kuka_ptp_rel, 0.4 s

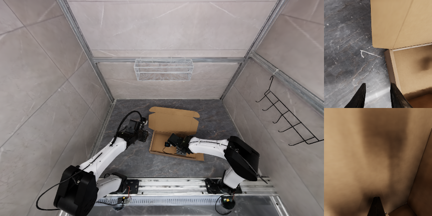R joints 54 102 54 -33 22 -29, 242 -79 15, 40 -9 -91, 90 -15 41, 0. L joints -18 72 42 -26 7 -2, 295 184 101, 47 -30 -83, -35 -93 14, 36. Camera -51 66 801, 65 -1 -76, 0 -100 0

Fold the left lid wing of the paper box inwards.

L: PTP_REL {A1 3.85, A2 0.20, A3 -2.45, A4 6.88, A5 5.19, A6 3.35}
